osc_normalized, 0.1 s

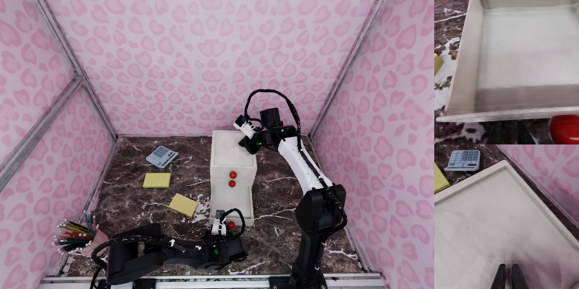R 489 -126 238, 46 55 -70, 79 -61 3, 8. L 212 -28 37, 79 -6 -61, -9 -100 -1, 16. Camera -78 -12 896, 65 -1 -76, -1 -100 0

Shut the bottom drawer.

[0.000, 0.000, 0.000, 0.000, 0.000, 0.000, 0.84, 0.084, -0.006, -0.001, -0.005, -0.044, -0.003, 0.67]
